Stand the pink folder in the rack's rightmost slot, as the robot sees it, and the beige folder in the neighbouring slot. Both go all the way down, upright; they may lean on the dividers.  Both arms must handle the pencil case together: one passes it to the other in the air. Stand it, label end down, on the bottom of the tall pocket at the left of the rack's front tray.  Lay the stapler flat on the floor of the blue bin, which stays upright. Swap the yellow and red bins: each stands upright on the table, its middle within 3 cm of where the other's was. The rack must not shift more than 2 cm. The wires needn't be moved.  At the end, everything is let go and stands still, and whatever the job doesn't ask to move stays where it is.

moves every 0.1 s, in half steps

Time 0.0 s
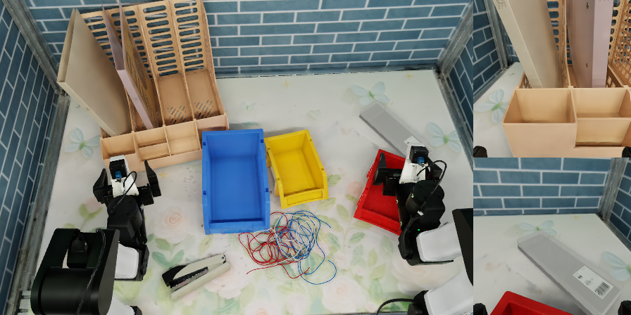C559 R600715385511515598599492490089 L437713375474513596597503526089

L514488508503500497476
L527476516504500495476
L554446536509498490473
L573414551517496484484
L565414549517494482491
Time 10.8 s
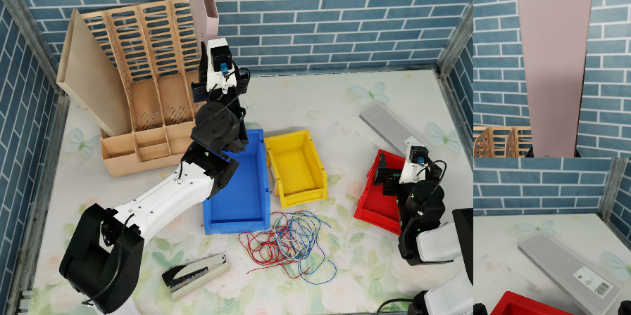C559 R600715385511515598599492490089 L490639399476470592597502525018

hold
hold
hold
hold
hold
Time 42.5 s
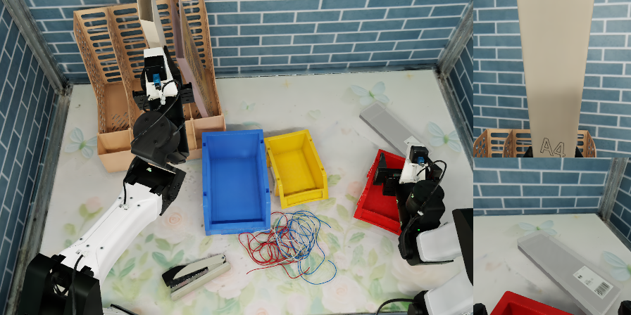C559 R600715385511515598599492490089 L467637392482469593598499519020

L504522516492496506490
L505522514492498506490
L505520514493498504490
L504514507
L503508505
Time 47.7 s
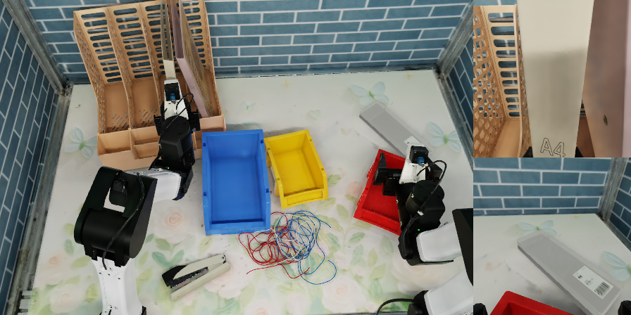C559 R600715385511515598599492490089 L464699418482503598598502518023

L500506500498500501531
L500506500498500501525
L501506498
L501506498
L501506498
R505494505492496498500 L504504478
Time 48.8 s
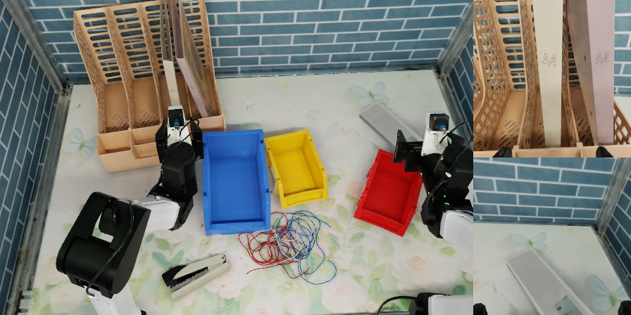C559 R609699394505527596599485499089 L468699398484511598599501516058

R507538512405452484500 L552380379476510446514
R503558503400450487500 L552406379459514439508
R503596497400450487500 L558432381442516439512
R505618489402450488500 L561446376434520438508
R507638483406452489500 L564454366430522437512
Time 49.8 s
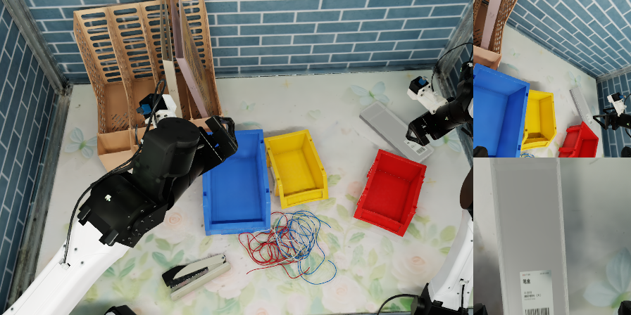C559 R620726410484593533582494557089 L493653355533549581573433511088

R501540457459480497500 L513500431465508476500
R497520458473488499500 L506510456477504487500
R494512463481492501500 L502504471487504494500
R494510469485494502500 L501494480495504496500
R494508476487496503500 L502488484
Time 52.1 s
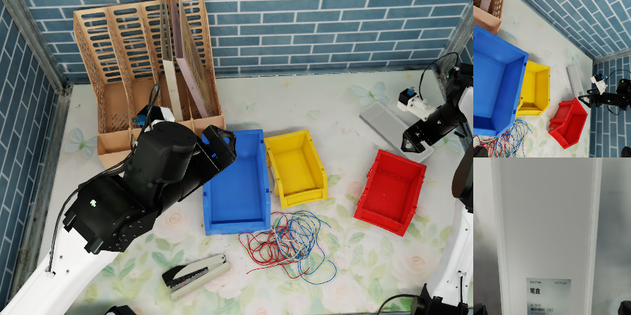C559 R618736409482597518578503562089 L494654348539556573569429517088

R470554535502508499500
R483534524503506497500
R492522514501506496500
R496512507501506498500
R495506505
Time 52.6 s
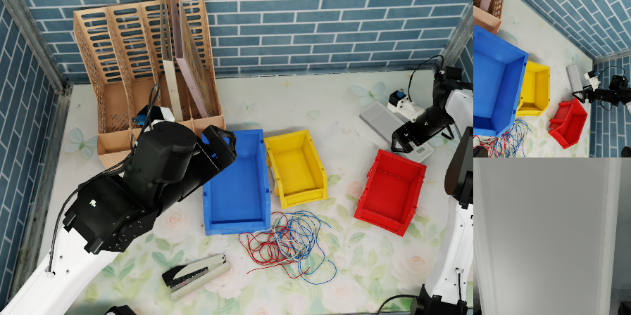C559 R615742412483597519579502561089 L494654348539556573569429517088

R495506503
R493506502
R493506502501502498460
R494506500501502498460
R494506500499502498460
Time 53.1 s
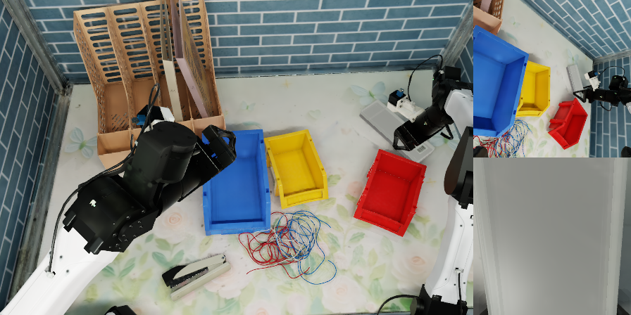C559 R615742413483597519580502560069 L494654348539556574569429518088

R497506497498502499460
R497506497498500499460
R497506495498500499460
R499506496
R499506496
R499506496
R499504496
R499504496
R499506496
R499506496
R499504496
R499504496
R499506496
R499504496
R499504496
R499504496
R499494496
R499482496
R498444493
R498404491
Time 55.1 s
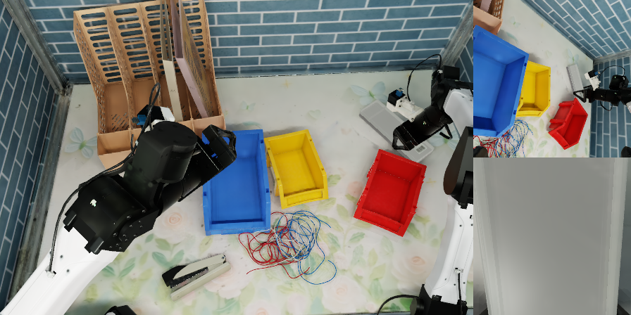C559 R614741412484597518580502559069 L494654348539556574569429518088

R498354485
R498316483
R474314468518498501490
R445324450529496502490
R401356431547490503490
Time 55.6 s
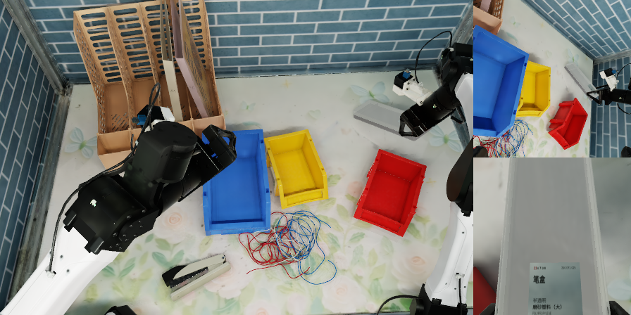C559 R609718407485597521580499560069 L494654348539556574569429518088

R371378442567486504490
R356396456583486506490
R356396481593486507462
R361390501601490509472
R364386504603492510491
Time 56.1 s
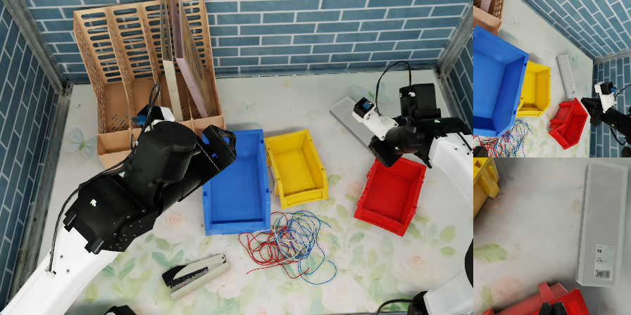C559 R578710387479583552570476567000 L494654348539556574569429518088

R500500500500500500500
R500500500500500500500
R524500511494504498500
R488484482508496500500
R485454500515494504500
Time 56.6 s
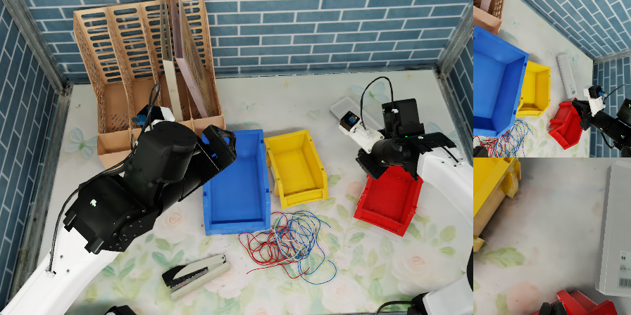C559 R575715385479584549568477569000 L494654348539556574569429518088

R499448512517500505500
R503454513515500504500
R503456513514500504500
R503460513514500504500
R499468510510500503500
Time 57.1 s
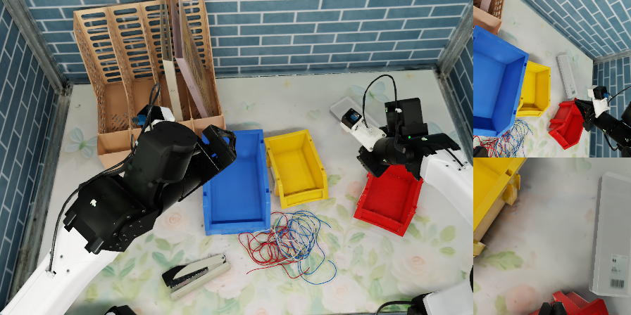C559 R575711385478582553569474568000 L494654348539556574569429518088

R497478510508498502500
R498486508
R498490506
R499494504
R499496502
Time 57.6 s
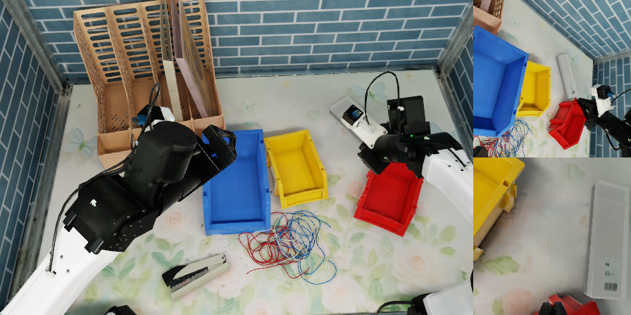C559 R575709386477580555569473567000 L494654348539556574569429518088

hold
hold
hold
R512502518496502501533
R522502533491506504533
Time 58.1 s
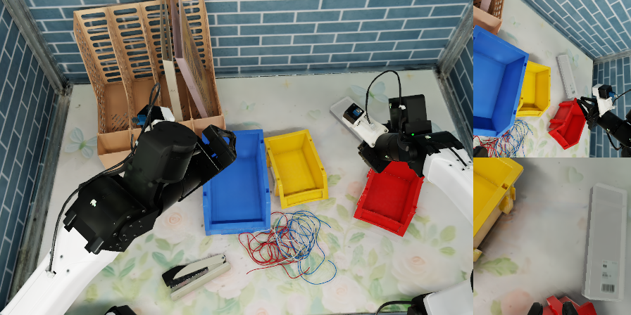C559 R575707388477579556569473567023 L494654348539556574569429518088

R547510571481510509540
R563532594466512511534
R573546603456512515540
R571550598452512518530
R550548561456506517515
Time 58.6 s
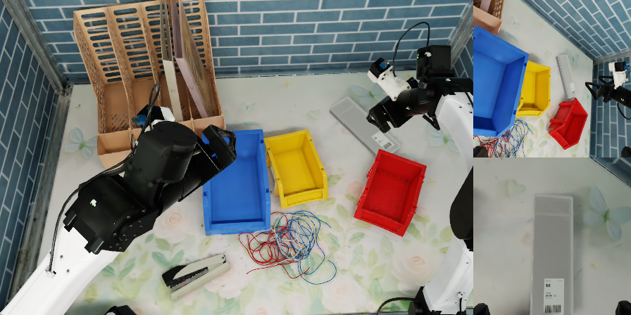C559 R591705414477583551578485560087 L494654348539556574569429518088

R529548531461504514500
R507550489464500511500
R490546475471496507500
R487546472476496506500
R490546476481498503500
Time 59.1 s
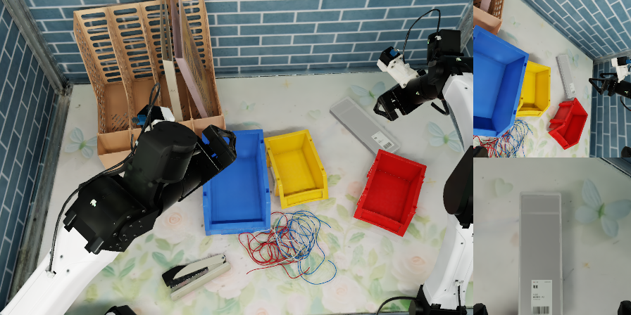C559 R595706418474586544580494560088 L494654348539556574569429518088

R491542481482498503500
R492540485485498502500
R493538488485498502500
R494530490489498501500
R495516495
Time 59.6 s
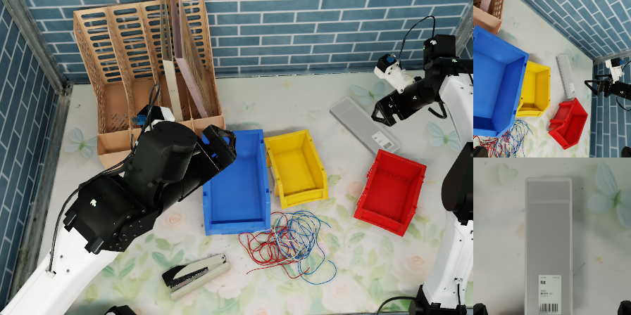C559 R595711416473589537580499560088 L494654348539556574569429518088

R496500499
R496496499
R496498499
hold
hold
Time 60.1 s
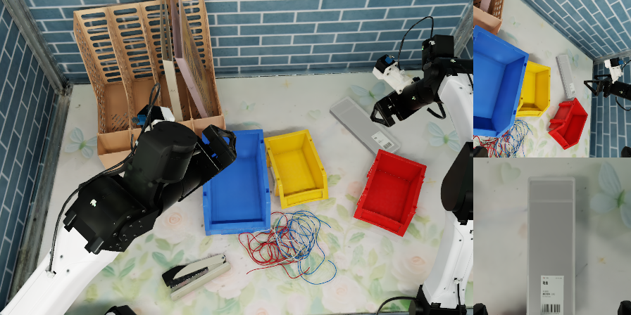C559 R594711416472589537579499561088 L494654348539556574569429518088

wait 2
R502506501
R499516502500502500500
R499538504498502499500
R498556508497504497500
R497574512497504497500
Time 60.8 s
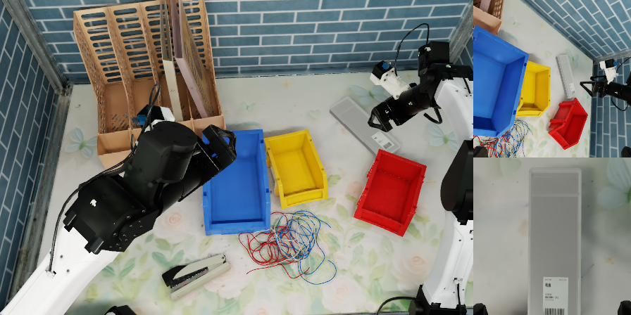C559 R593717415472590535579501561088 L494654348539556574569429518088

R498586516495506496500
R500598521495506496500
R502602523495508496500
R499594525499508496500
R496586528501508496500
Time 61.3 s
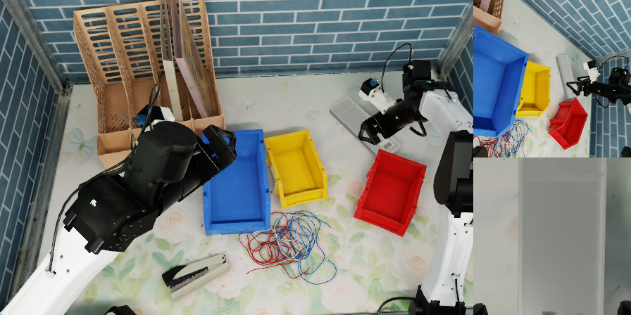C559 R591734416472591531579503561088 L494654348539556574569429518088

R499568527503508497500
R501554527503508497500
R505540518501508496500
R506528514501506496500
R506522508499506496500
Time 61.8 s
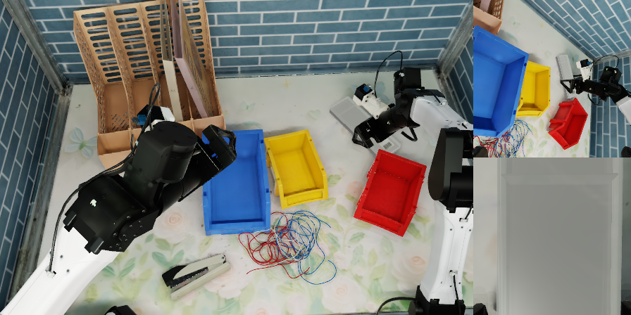C559 R590741419473590533579502561088 L494654348539556574569429518088

R507518504499506496500
R508518502497506497500
R508520500497506497500
R508518500497506497460
R508516500497506497460
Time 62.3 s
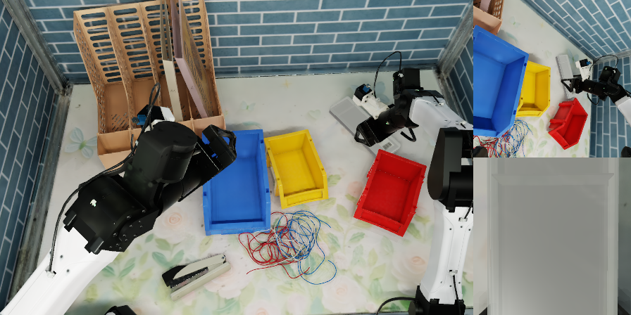C559 R590742420474590533580501560069 L494654348539556574569429518088

R506512500497504497460
R504510499497504497460
R505510497497502497460
R502510499
R501510498
R501508496
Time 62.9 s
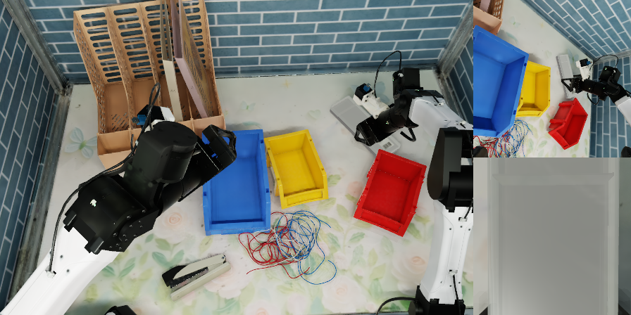C559 R590742420474590534581501559069 L494654348539556574569429518088

R501508496
R501508496
R501508496
R502508494
R502508494
R502508494
R502508494
R502508494
R502508494
R501508496
R501506496
R501506496
R502500501
R501494504
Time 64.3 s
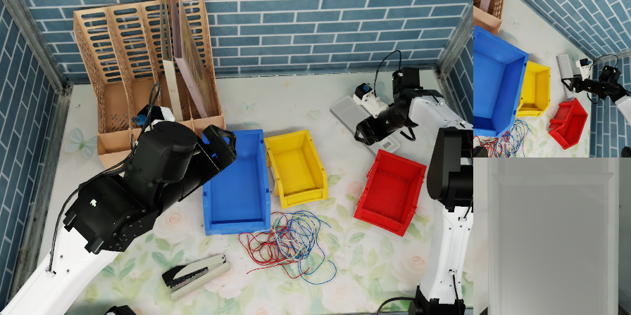C559 R590742421474591534581501559069 L494654348539556574569429518088

R501472511
R501450511
R500408506
R499366502
R490326499509498505490
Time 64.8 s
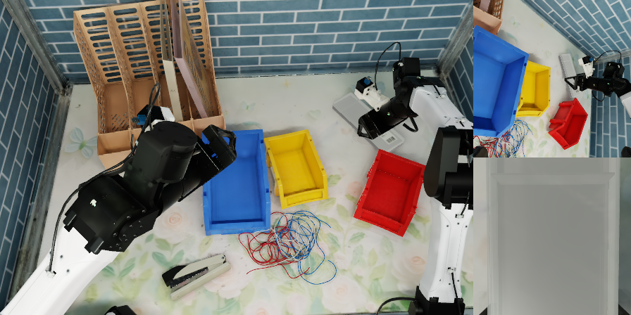C559 R592736422478593529581501558069 L494654348539556574569429518088

R480300499519496507490
R444316468537492508490
R414322443556488509490
R381324426580484510490
R365318448602482514490
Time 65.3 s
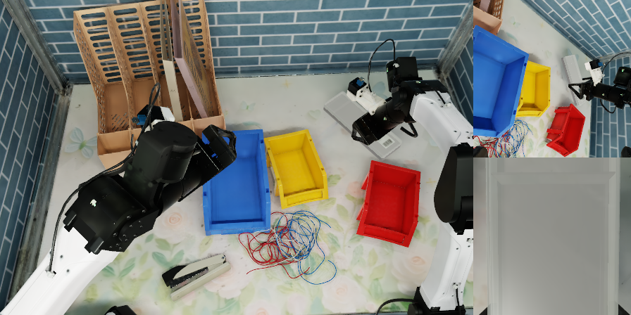C559 R579721406477591536576494564069 L494654348539556574569429518088

R363324469616484515490
R367326480621486519490
R368324480623486521490
R370312477624486524490
R369300470626486526490
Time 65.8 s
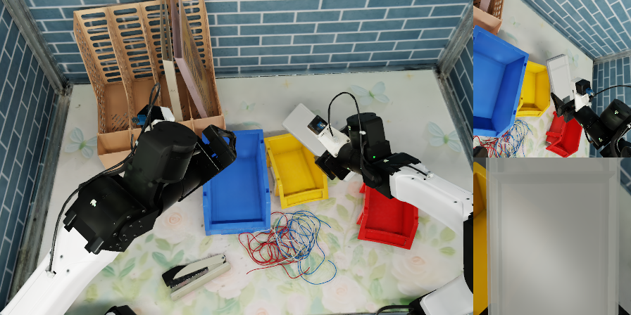C559 R552714389468564570564460566069 L494654348539556574569429518088

R371294463624488530490
R374290453624488532490
R380288446623488534490
R386286440623488536490
R392296433617490536490
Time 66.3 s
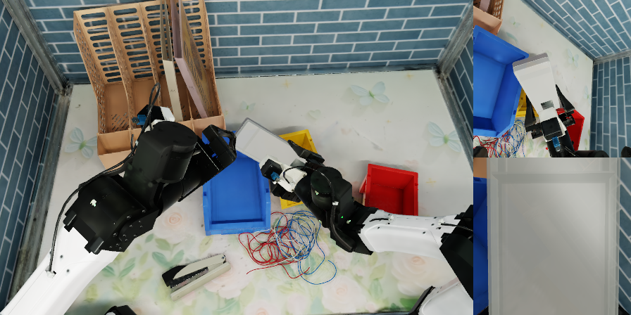C559 R523702375451519585554429546069 L494654348539556574569429518088

R423312441600494538490
R452316449584496540490
R491328471564500540490
R511344484548502538490
R517362490536500535490
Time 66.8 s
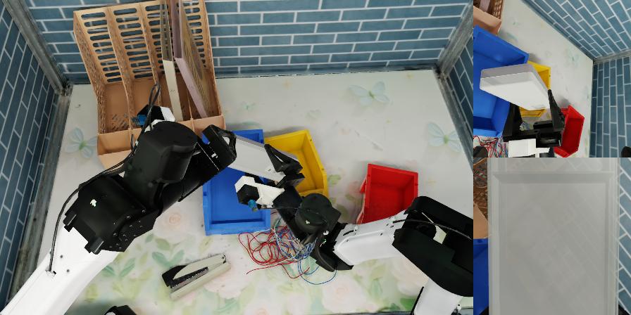C559 R512693369447490584554420525069 L494654348539556574569429518088

R513380489528498533490
R511390491525496530490
R509396490521496529490
R509404490520496526490
R510418492516498523490
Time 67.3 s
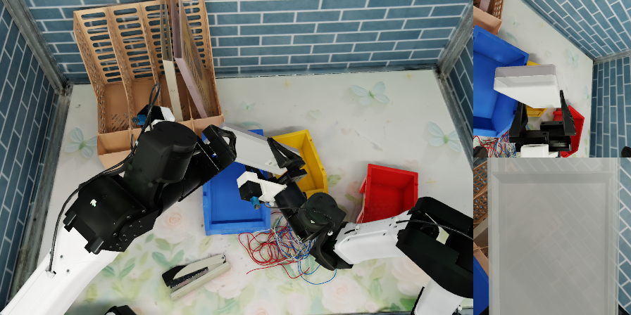C559 R513684369449480584561423519069 L494654348539556574569429518088

R508442492512498516490
R504472495506498508490
hold
R498506501
R498508501
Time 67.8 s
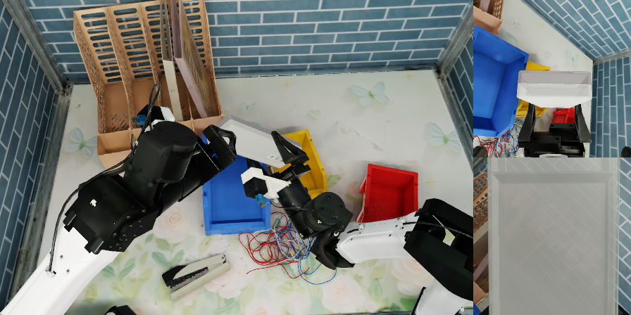C559 R514677368449473582565426516069 L494654348539556574569429518088

R498508501
R498508501
R498508501
R499508502
R499508502
R499508502
R498506501
R498506501 L505508512
R500506500 L512516524501504498500
L525530546499506498500
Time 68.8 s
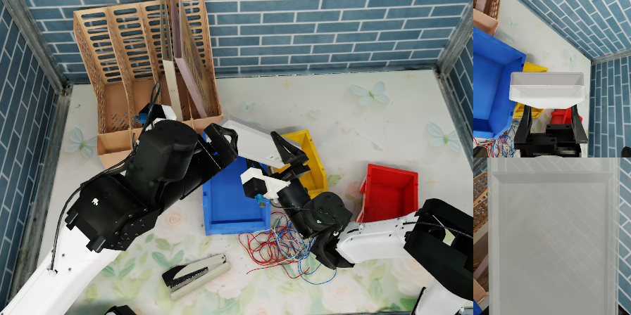C559 R513678368449474582565426516069 L495654350540555574568429517088

L535548561498508499500
L538552564498506501500
L538548558500506500500
L531532546
L522524539
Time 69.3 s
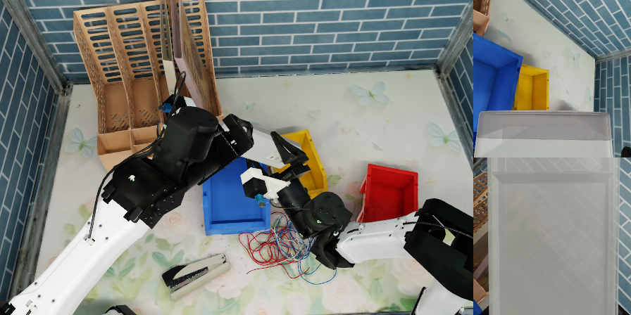C559 R513678368449474582565426516069 L502663360541556572569429516088

L513518528
L507516521
L503514513
L500514508
L500514508
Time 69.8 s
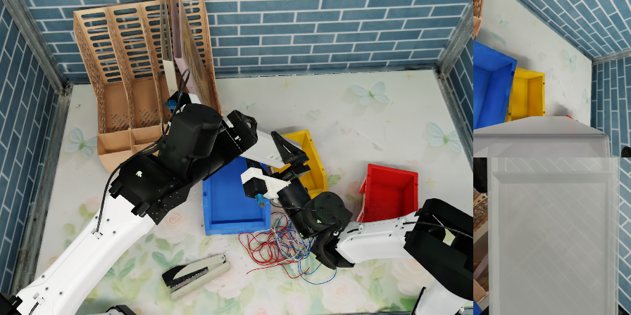C559 R513678368449474582565426516069 L503663362542555573568428515088

L500514508
L500514506498502501460
L499512504498502501460
R496506499 L502506501500502500460
R493506496 L502504499500502500460
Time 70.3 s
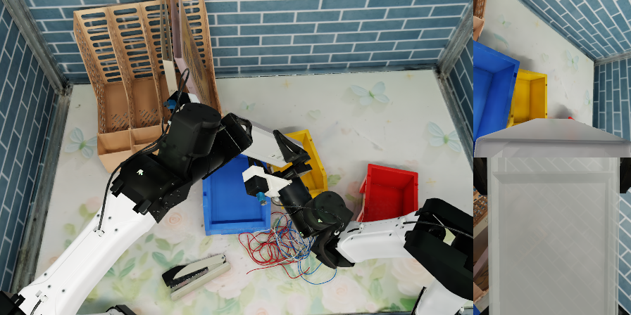C559 R514678368451473583566426515069 L503665364541555572568429516069

R493504496 L502502499500502500460
R493502496 L502500499500502500460
R493502496501498498521
R493502496501498498521
R493502496501498498519
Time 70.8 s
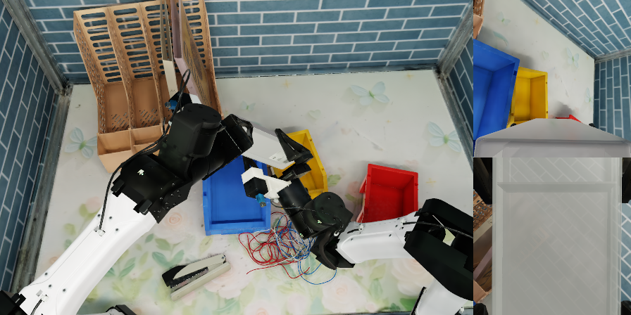C559 R513678368449473582565426516088 L503665363542556571569429515069

hold
R503502505 L498496501
R505502505 L498496501
R514508487 L498496501
R525514470 L498496501
R554526440493506502500 L489482495499498502490
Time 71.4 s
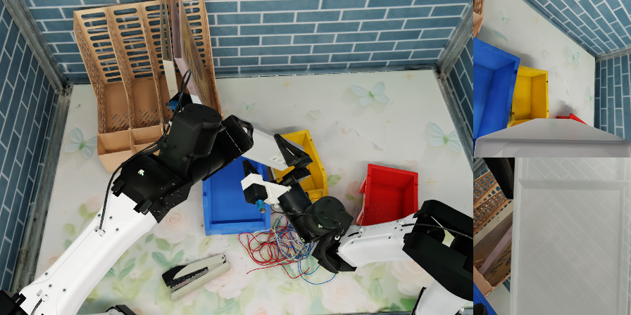C559 R514681365448476582563424518088 L503666363542557571569430515069

R580524418492508508500 L482466491
R607520434476520518492 L445454506500498516490
R624516465463534529492 L411450521500498531490
R636518496448546538491 L374480542491500554490
R641538508436550536495 L360518549483504570490
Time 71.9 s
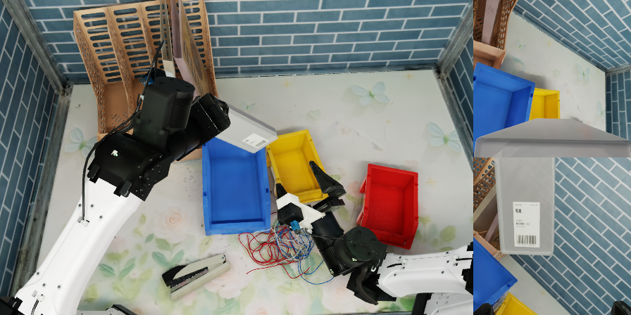C559 R533683354460485590573435522078 L489657370530560574577439518069

R642564510427552532493 L355544553476508579490
R641586508422552526495 L353550551473512582490
R641598508419552521493 L354542549475514584490
R642594504419552521495 L349530550477512585490
R646592498419550521493 L347526551479510585490
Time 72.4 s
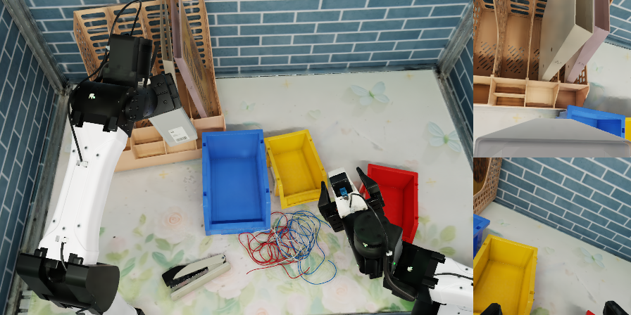C559 R558690356488521597590462520067 L460664386499575566596483522069

R646590488421548524495 L344524555479508585490
R638588480420546526493 L362528551479508575490
R630584473419542530495 L380528552482506566490
R620576471422540535493 L422524537488506544490
R612570469424536535495 L452514530495504528490
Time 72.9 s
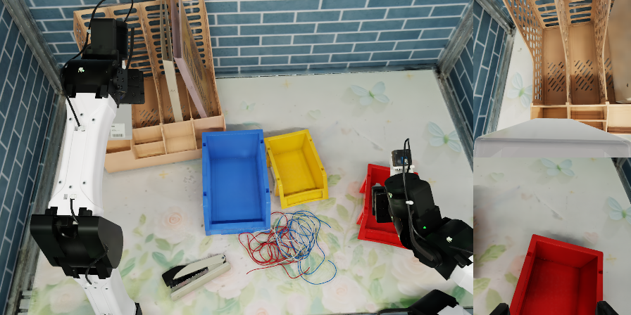C559 R588702357513561578598483497056 L437671397472577558596522517069

R598566469427532538494 L477500516500502516490
R588562472429528539500 L485496508499500510490
R561546475443518532500 L487496503500498508490
R537530479457510528500 L487498501498498506490
R505512481476498518500 L490498499
